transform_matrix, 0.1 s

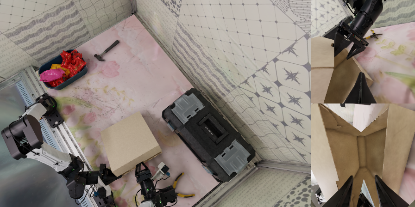R 243 -212 85, 26 92 -29, -7 -28 -96, 50. L 127 -203 66, 79 -56 -27, -61 -63 -48, 0. Camera 329 -209 938, 16 21 -96, 80 -60 1
right matrix: 0.964 -0.073 0.257 0.243 -0.267 -0.278 0.923 -0.212 0.004 -0.958 -0.287 0.085; gripper: 0.050
left matrix: -0.100 -0.609 0.787 0.127 -0.545 -0.628 -0.556 -0.203 0.833 -0.484 -0.269 0.066; gripper: 0.000

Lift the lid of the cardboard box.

right matrix: 0.962 -0.095 0.255 0.247 -0.272 -0.334 0.902 -0.207 -0.001 -0.938 -0.348 0.090; gripper: 0.070
left matrix: -0.095 -0.603 0.792 0.137 -0.568 -0.620 -0.541 -0.178 0.817 -0.501 -0.283 0.074
